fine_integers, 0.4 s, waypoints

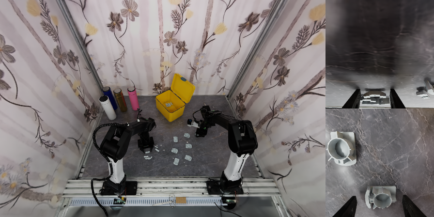R 355 -212 23, 7 20 -98, 93 -36 -1, 65. L 219 157 15, -33 -8 -94, 23 -97 0, 41. Camera -131 62 897, 63 -1 -77, -1 -100 1
35544,-21220,2333,-24776,-16940,-2546,6526,21914,15744,1517,30347,3512,-5280,4127

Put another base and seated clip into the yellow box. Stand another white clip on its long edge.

35679,-21169,1972,-24921,-16940,-2663,6622,21927,15738,1524,30345,3519,-5274,4152
